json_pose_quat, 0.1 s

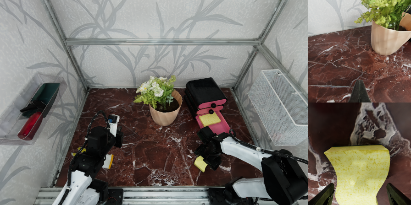R 169 -217 26, 1 3 -100, -73 -69 -3, 81. L 264 224 208, 86 -28 -43, -30 -95 1, 0. Camera -131 57 882, 64 0 -77, 0 -100 0
{"right": {"position": [0.169, -0.217, 0.026], "rotation": [0.014, -0.918, 0.396, 0.000], "gripper": 0.081}, "left": {"position": [0.264, 0.224, 0.208], "rotation": [0.084, 0.837, -0.128, 0.525], "gripper": 0.000}}

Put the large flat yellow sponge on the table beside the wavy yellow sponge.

{"right": {"position": [0.202, -0.234, 0.075], "rotation": [0.046, -0.900, 0.433, -0.030]}, "left": {"position": [0.264, 0.224, 0.207]}}
